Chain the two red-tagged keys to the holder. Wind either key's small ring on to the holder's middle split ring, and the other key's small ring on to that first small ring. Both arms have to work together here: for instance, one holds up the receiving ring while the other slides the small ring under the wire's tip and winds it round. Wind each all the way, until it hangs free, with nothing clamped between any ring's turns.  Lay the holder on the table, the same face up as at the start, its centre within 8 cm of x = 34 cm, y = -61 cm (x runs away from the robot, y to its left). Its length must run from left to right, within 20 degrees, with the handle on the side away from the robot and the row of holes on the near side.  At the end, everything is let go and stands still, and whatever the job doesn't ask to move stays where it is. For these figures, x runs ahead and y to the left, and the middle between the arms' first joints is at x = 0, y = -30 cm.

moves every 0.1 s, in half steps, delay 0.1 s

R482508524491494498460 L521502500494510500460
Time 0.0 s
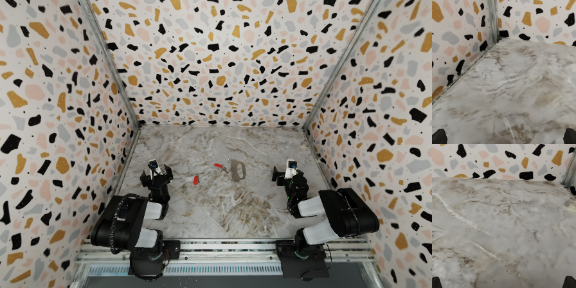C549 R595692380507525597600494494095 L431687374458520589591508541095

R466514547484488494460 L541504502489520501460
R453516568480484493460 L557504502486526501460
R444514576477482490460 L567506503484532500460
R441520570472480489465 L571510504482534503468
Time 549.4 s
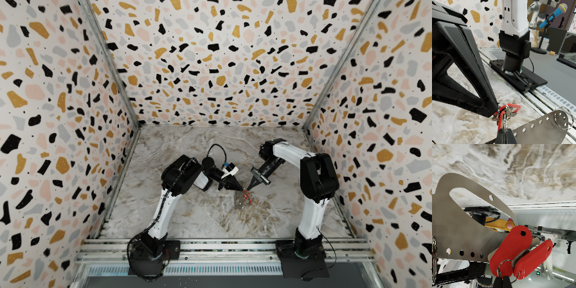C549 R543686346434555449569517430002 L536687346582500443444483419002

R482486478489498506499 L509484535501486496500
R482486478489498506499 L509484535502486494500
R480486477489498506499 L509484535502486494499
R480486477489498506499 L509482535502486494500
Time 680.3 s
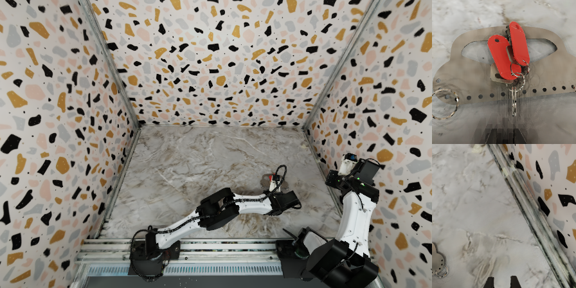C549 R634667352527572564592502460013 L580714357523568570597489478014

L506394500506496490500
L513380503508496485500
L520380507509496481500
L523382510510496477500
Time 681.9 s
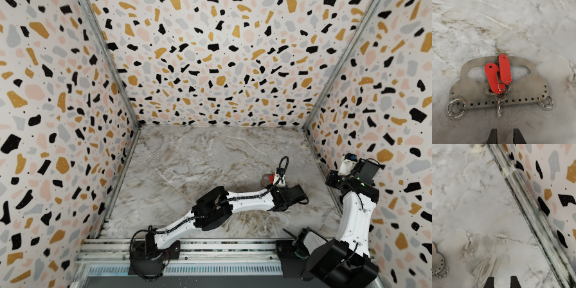C549 R634667352527572564592502460013 L581697357526564572597484480014

L497520500
L497520500
L497520500
L497520500
L497518500
L497518500
L499512499
L499506499
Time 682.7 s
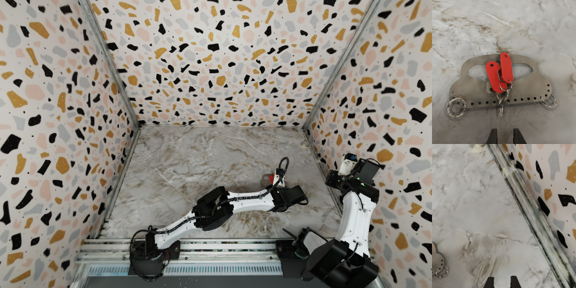C549 R634667352527572564592502460013 L581699357525565572597485480014

hold
hold
hold
L500496500
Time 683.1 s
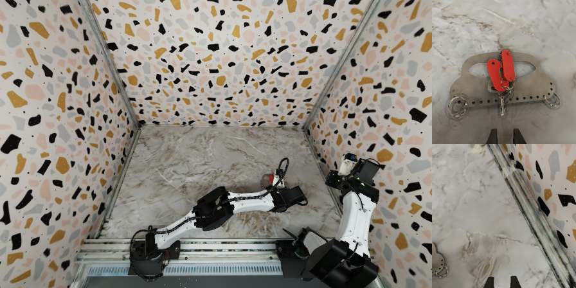C549 R634667352527572564592502460013 L580700357525565572597486480014

L500496500
L500496500
L501496501
L501496501
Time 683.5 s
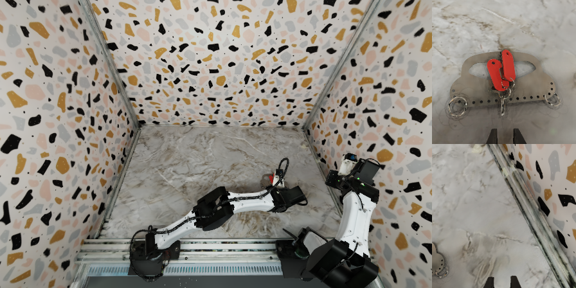C549 R634667352527572564592502460013 L580700357524565572597486480014

L501496501
L500496500
L501496501
L501496501
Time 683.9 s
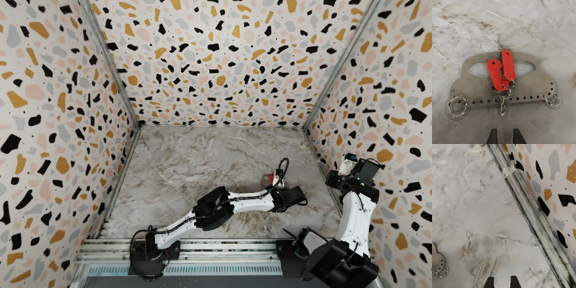C549 R634667352527572564592501460013 L580700357524565572597486480014

L500496500
L500496500
L500496500
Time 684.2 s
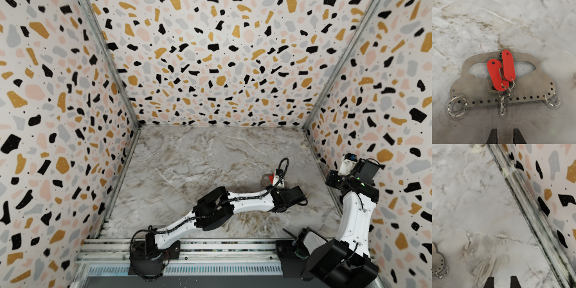C549 R634667352527572564592501460013 L580700357524565572597486480014

done
